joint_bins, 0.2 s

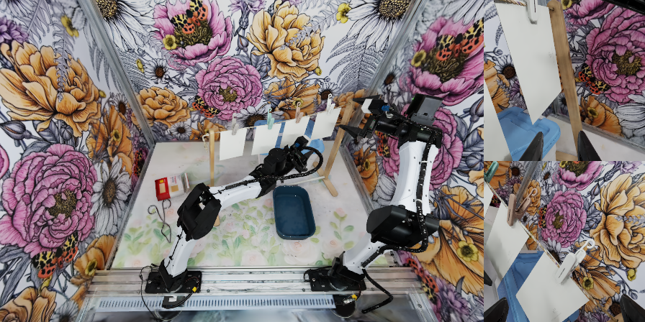R joints -25 98 119 -48 -72 -62, 403 -312 466, 65 75 -13, 66 -46 60, 94. L joints -52 121 96 31 3 6, 386 -209 319, 57 -82 10, -81 -58 -12, 31. Camera -156 55 882, 65 -1 -76, -1 -100 0

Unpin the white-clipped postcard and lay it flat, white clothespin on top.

129 136 141 122 127 126 255 129 131 137 123 129 128 80
